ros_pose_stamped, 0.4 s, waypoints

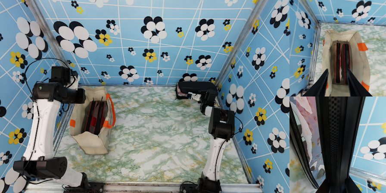R 636 -417 74, 95 -2 -31, 31 0 95, 17. L 354 318 337, 54 3 -84, 5 -100 0, 42. Camera -101 -17 914, 63 1 -78, 2 -100 -1
right_pose: {position: {x: 0.6359, y: -0.4172, z: 0.0736}, orientation: {x: 0.577, y: 0.569, z: 0.409, w: 0.419}}
right_gripper: {position: 0.0175}
left_pose: {position: {x: 0.3535, y: 0.3179, z: 0.3368}, orientation: {x: -0.959, y: -0.025, z: -0.284, w: 0.006}}
left_gripper: {position: 0.0421}

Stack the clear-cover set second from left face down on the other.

right_pose: {position: {x: 0.6404, y: -0.4134, z: 0.0687}, orientation: {x: 0.566, y: 0.566, z: 0.425, w: 0.423}}
right_gripper: {position: 0.0000}
left_pose: {position: {x: 0.3534, y: 0.3179, z: 0.3371}, orientation: {x: -0.958, y: -0.025, z: -0.284, w: 0.006}}
left_gripper: {position: 0.0417}
